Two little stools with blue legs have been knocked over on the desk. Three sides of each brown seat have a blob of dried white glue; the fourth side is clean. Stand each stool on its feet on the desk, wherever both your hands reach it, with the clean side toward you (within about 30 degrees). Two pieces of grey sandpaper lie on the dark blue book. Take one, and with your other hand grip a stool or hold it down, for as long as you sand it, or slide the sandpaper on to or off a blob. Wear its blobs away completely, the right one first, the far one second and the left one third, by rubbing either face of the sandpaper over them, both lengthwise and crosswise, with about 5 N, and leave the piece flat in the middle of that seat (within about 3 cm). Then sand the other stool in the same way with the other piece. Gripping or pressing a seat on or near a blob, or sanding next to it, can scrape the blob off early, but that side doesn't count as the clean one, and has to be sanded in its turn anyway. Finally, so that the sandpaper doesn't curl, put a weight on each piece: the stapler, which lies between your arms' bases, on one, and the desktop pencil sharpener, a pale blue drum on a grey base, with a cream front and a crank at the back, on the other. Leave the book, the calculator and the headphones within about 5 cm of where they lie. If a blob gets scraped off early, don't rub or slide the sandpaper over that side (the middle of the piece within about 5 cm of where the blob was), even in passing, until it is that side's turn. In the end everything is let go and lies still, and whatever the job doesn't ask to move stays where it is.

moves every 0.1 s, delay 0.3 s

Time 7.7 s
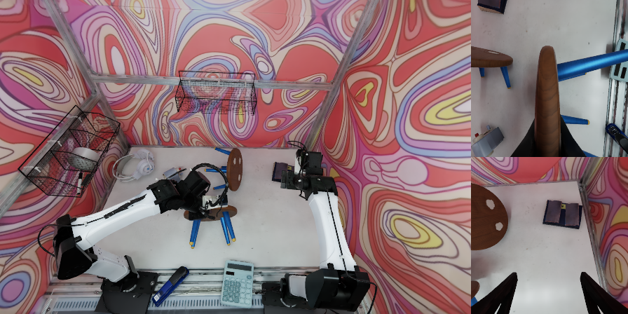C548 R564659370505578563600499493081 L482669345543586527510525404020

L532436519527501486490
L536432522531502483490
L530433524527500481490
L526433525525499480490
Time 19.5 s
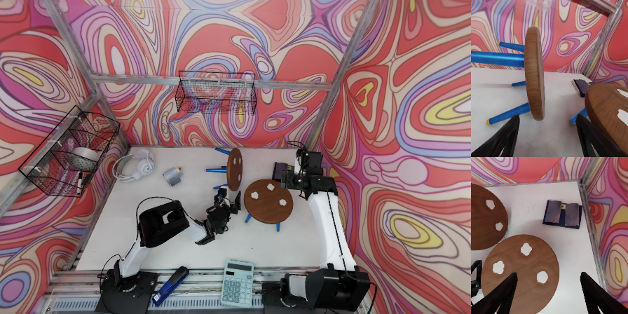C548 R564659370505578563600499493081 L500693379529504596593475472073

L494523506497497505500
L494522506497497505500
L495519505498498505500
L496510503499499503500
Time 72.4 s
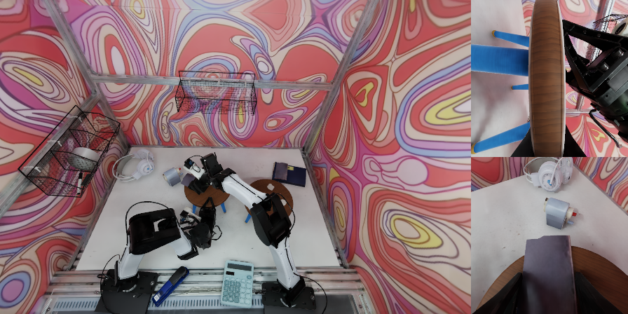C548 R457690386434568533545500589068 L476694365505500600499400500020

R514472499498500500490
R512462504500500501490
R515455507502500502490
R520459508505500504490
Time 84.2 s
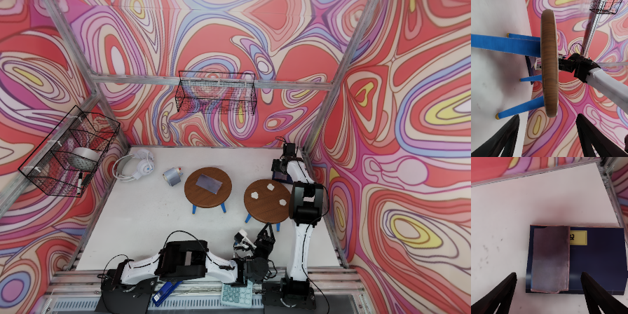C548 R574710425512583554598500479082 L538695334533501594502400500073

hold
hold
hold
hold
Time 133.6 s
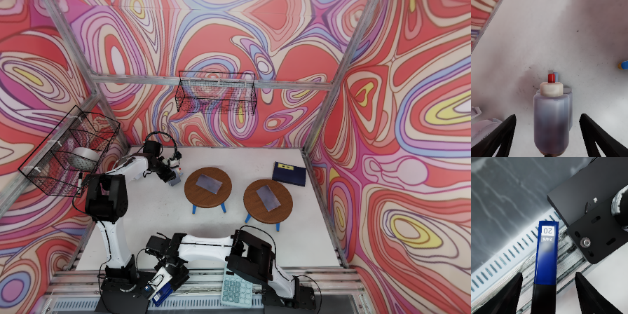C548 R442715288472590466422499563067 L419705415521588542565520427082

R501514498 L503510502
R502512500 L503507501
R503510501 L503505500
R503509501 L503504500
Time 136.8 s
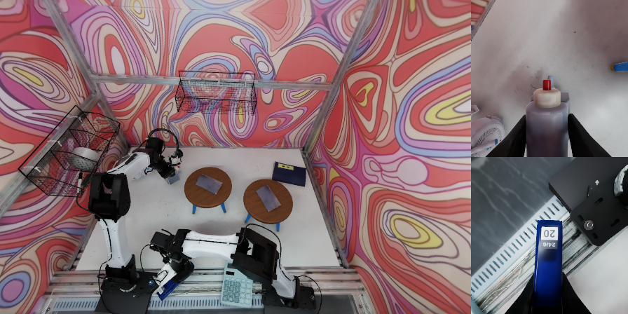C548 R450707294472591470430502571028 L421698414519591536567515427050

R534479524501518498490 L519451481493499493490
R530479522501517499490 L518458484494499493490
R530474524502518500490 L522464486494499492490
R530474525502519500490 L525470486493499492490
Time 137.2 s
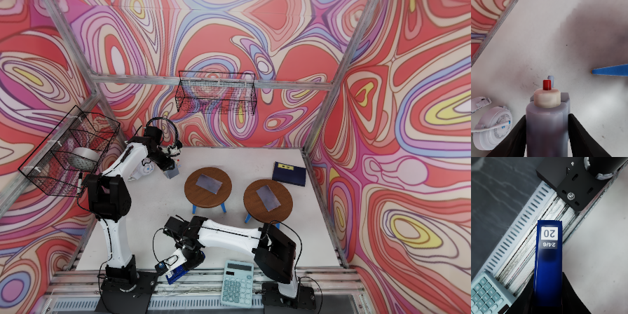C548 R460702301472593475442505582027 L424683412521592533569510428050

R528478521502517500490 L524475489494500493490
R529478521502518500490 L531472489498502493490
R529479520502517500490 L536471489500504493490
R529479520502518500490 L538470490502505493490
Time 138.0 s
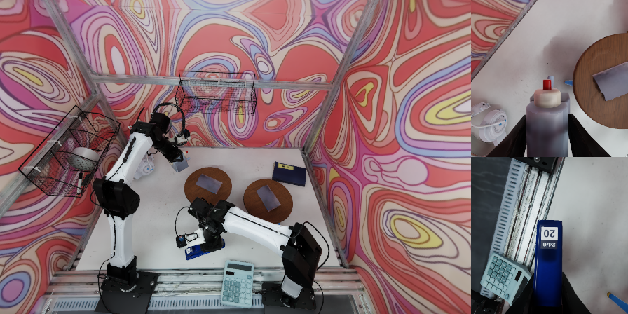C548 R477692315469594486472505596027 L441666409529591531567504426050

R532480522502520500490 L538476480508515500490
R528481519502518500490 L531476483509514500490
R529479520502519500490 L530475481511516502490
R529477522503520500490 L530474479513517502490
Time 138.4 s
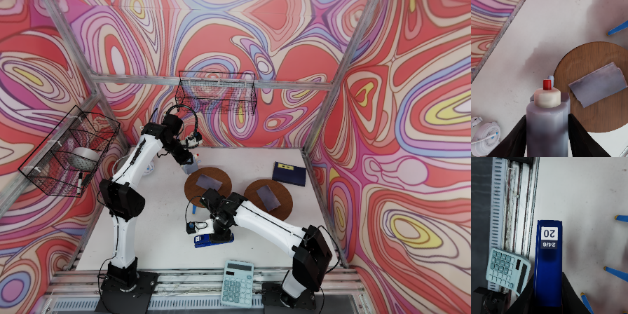C548 R485688322469595492489505599027 L454666403532591527557504418050

R524478519503517501490 L524472483513515502490
R525474524505519502490 L529469484515516500490
R525471525506520503490 L532469486517517500490
R521473522505517503490 L525471490516514499490
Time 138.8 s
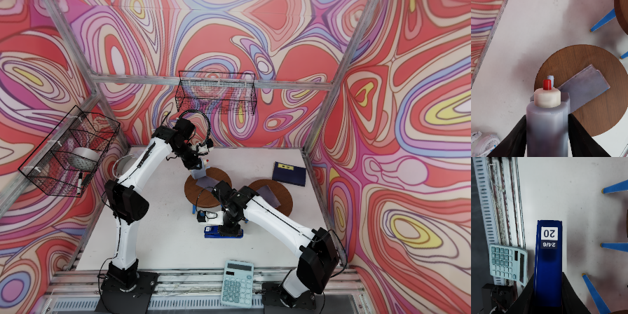C548 R495686328472596496508507599027 L465667396533592523543508410050

R524472525506519503490 L524479489514513498490
R527473526506521503490 L522486490513511497490
R522476521506517503490 L515485493511507496490
R525475524507519503490 L507486498510504496490
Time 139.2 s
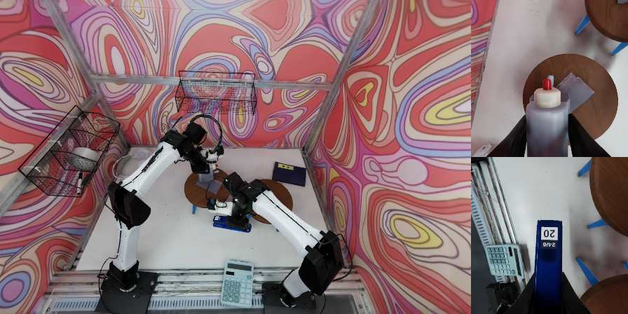C548 R501682335472596501524506597027 L476667391534591524528515405050

R526474526507521503490 L502487500509503496490
R520476521507517503490 L499483500509502496490
R524476525508519503490 L499487500507502497490
R527477526508521504490 L499492500506502498490
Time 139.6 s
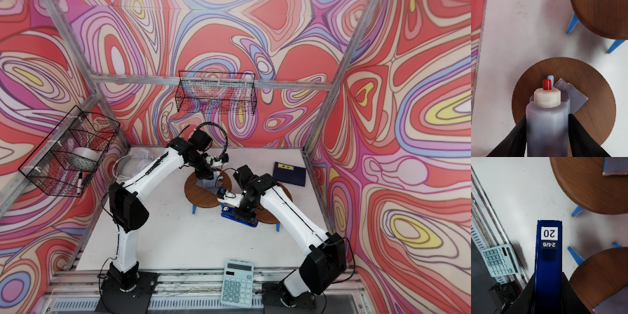C548 R509679341473596507541505591027 L478672388535591524524516404050

R521478522508517504490 L499493501505502498490
R525477526509519504490 L499497500504502499490
R526476529510520504490 L499503500503502500490
R520478525510516504490 L499503500503502500490
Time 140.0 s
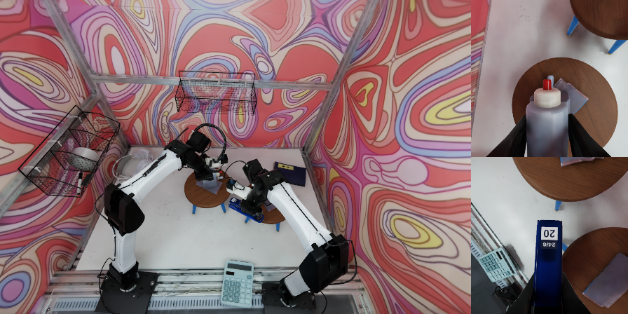C548 R518677348475596513557504582027 L478672388537589526524518405050

R524479529510519504490 L499502500
R526481532511520504490 L499503501
R521481529511517504490 L499503501
R524482534512518504490 L499503501
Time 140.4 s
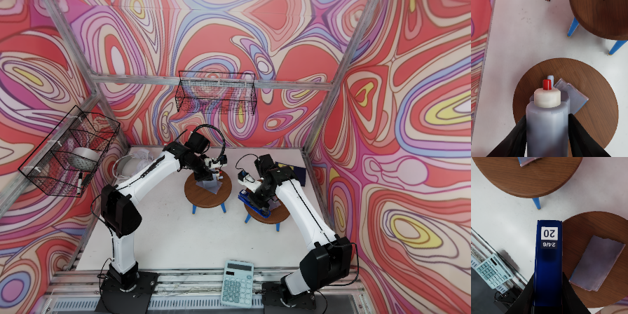C548 R525675353476595519570503572027 L478672388538588528525519405050

R526483537513519504490 L499503501
R522483534513517504490 L499503501
R525487538514517504490 L499503501
R525490539514516503490 L499503501
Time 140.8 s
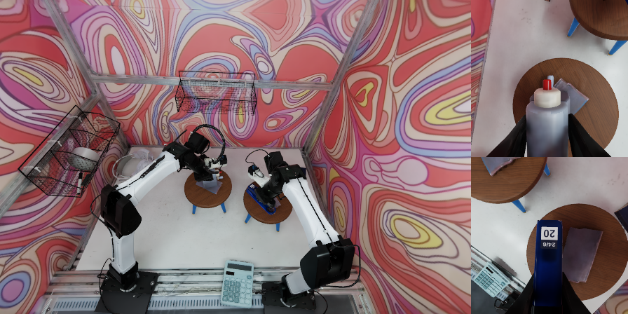C548 R532674359478594525580503560027 L478672388538588528525519405050

R522492536513513503490 L499503501
R516502525510510502490 L499503501
R507508515508506501490 L499503501
R503510508506504500490 L499503501
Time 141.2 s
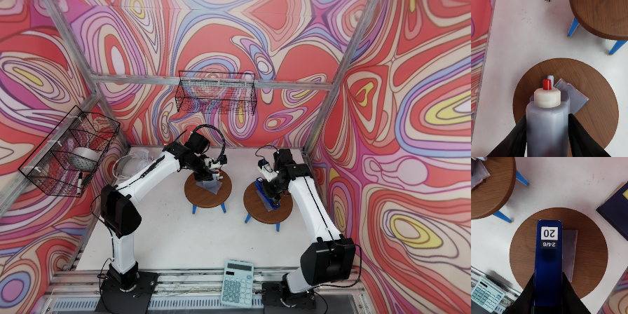C548 R541674367481592534589501546027 L478672388538588528525519405050

R503506508507503500490 L499503501
R503501511508503500490 L499503501
R503499511509503501490 L499503501
R503495511509503501490 L499503501
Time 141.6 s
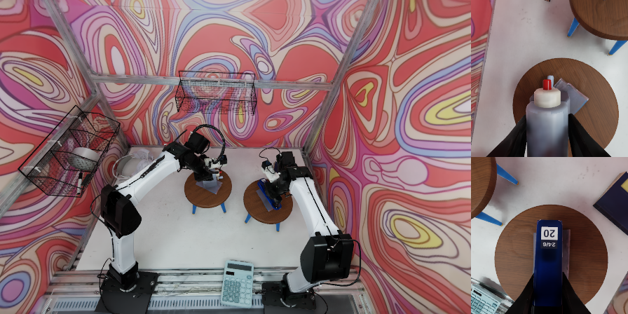C548 R542680367482593532590503544027 L478672388538588528525519405050

R503495510509503501490 L499503501
R502494510509503501490 L499503501
R502496509508502501490 L499503501
R502498507507502500490 L499503501
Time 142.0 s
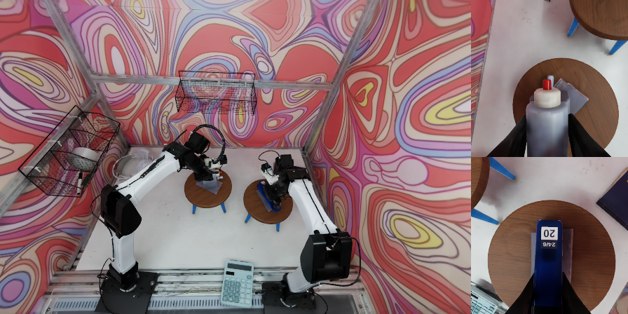C548 R542683367482593531590503544027 L478672388538588528525519405050

R502497506506503500490 L499503501
R502497505506502500490 L499503501
R503497505505503500490 L499503501
R504497504505503500490 L499503501
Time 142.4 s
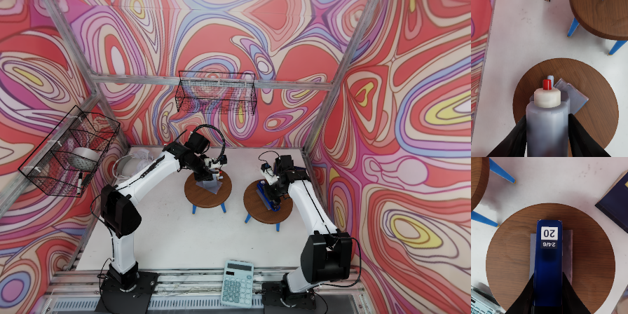C548 R542684368481592534590502544027 L478672388538588528525519405050

R503496503504503500490 L499503501
R503496503504503500490 L499503501
R503496502504502500490 L499503501
R503496502503502500490 L499503501
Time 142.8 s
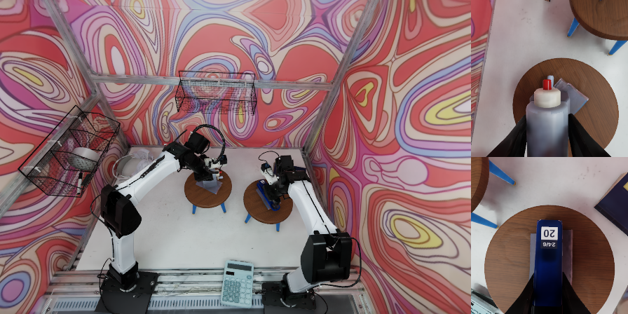C548 R542684368481592535590502544027 L478672388538588528524519405050

R502496502503501499490 L499503501
R502496502 L499503501
R501496502 L499503501
R500496502 L499503501
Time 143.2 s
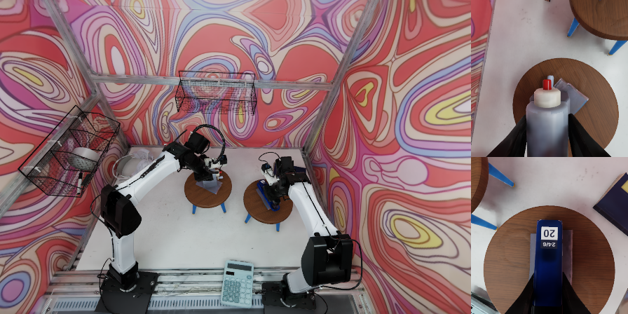C548 R542684368481591537590501543027 L478672388538588528524519405050

R499496502 L499503501
R499496502 L499503501
R499497502 L499503501
R498497502 L499503501
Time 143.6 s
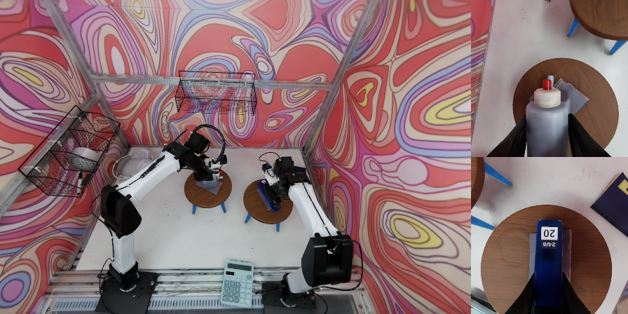C548 R543684368483591537591500542027 L478672388538588528524519405050

R498498502 L499503501
R499498501 L499503501
R499498501 L499503501
L499503501
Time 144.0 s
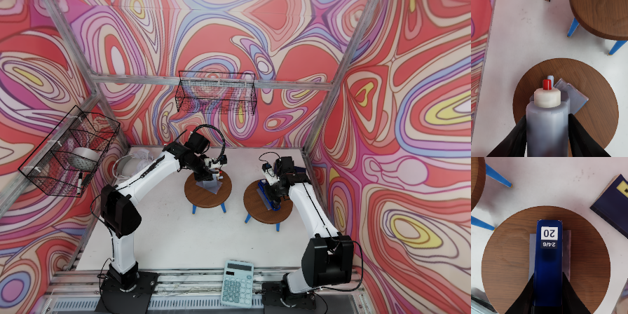C548 R543683369483591538591499542027 L478672388538588528524519405050

L499503501
R499499501500500501530 L499503501501502501530
R499499501500500501530 L499503501501502501530
R499499501500500501525 L499503501501502501525
L500498502
R500502498 L500497502
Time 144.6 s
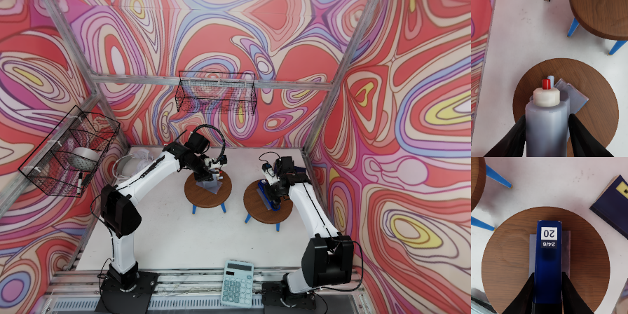C548 R543683369483590539591499542056 L477673387537589527524519405078

R500502498 L500497501
R501496496 L497491499
R503489493 L495485496
R505479488 L490474492
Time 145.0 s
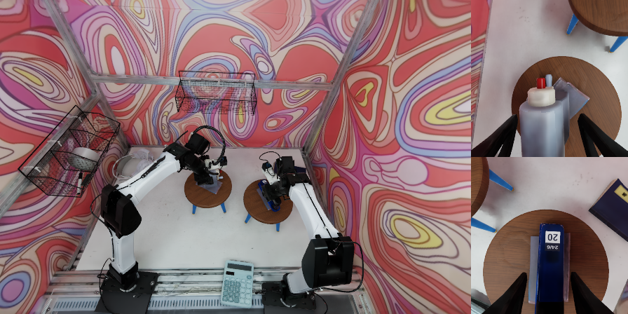C548 R542683369482590540590499543056 L478673388537589527522520405079

R508473482 L487463488
R510469469501500500500 L480457478503499498500
R510470458504500500500 L472455468505499496500
R508478455505500499500 L470459463506499496500
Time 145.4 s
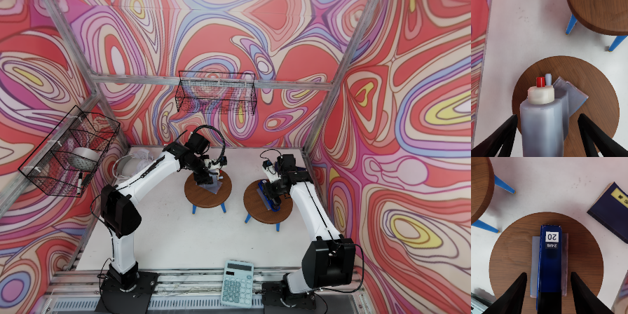C548 R543677369482589541591499542056 L477670387537589527521520404079

R506490459503500499500 L474464467506499496500
R506503469500500499500 L481474476505499496500
R505510477498500499500 L486486483503499497500
R505511481497500499500 L488491487502499498500
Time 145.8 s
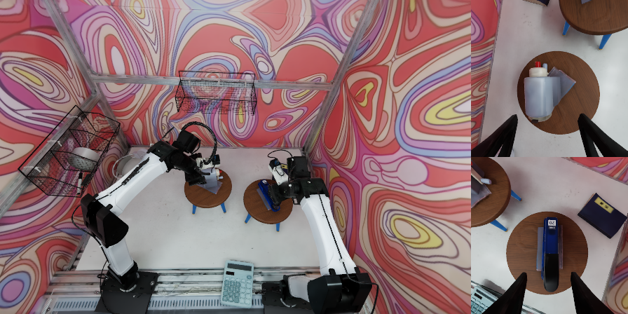C548 R545662358481583552591495541056 L470658378540586533523525406079

R504509484498500499500 L490488490503499497500
R503509487 L492486492504499497500
R503510488497500498500 L493484492504499497500
R503511489497500498500 L493485492504499497500
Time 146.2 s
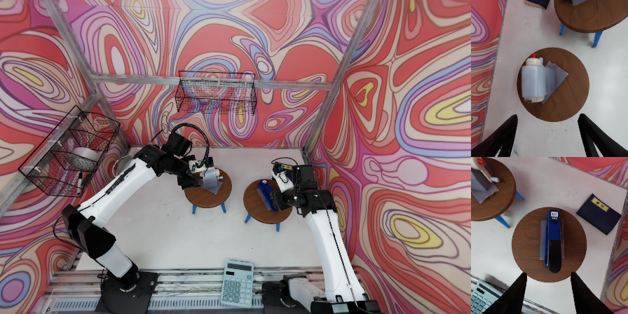C548 R546661352481581555591494540056 L466657373540585533523526406079

R503511488497500498500 L493487492504499497500
R503510488498500498500 L492488491503499497500
R503511491497500498500 L494488494503499497500
R503513494496500498500 L495488497503499497500
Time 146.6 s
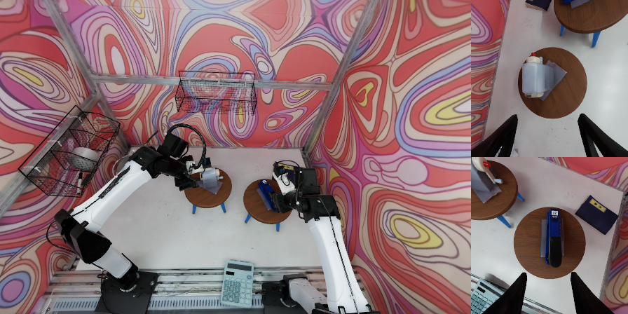C548 R546660350481580557591493540056 L465655371541584535523527407079

R503515496495500498500 L496491498502499498500
R503515497495500498500 L497492498502499498500
R503515497495500498500 L497492498502499498500
R503515497495500498500 L497492498
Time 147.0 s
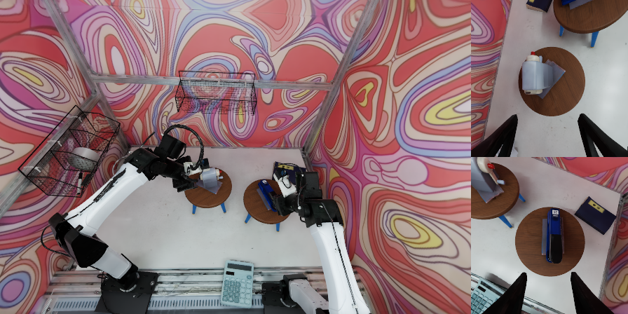C548 R546659348481579558592493540056 L464654370542583536524528407079

R503513497496500498500 L498492498
R502508499497500499500 L499494499
R502504500 L500498500
R501502501
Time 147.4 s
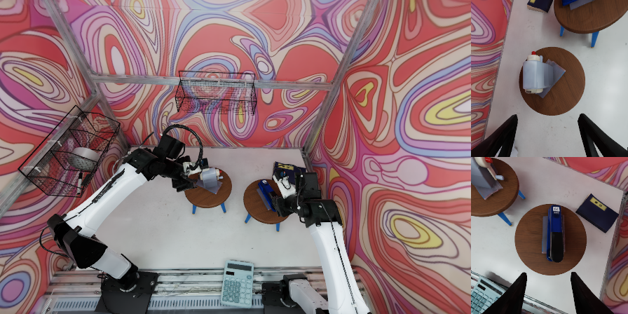C548 R547662347481581556591493540056 L463652370543582538524530408079

hold
hold
hold
hold
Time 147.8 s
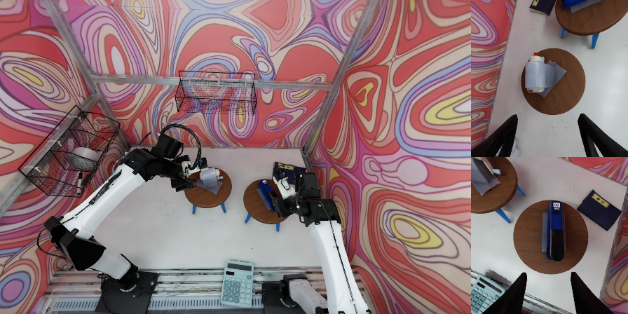C548 R547662347482582555591494540056 L463652370543582538525530408079

hold
hold
hold
hold
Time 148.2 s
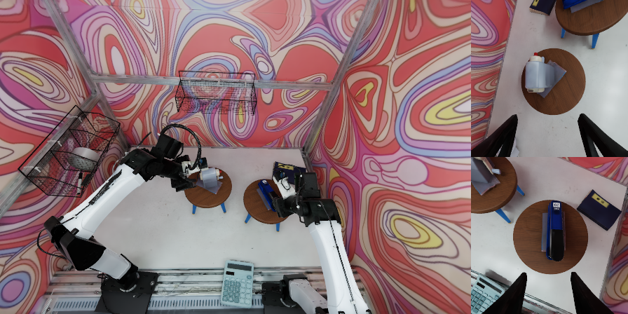C548 R547662347482582555591493540056 L463652370543582538525530408079

hold
hold
hold
hold
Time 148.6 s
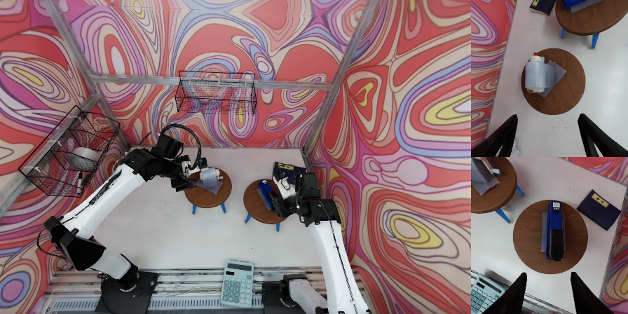C548 R547663347482582555591493540056 L463652370543582538525530408079

hold
hold
hold
hold
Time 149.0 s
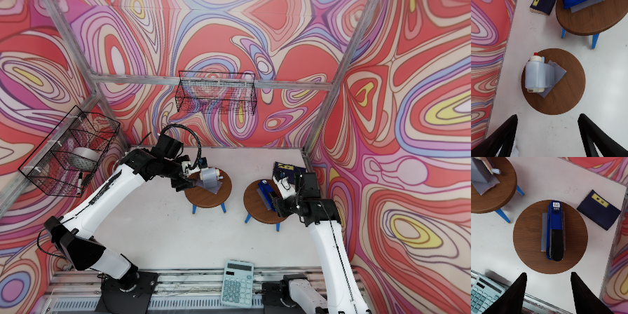C548 R547663347482582555591493540056 L463652370543582538525530408079

done
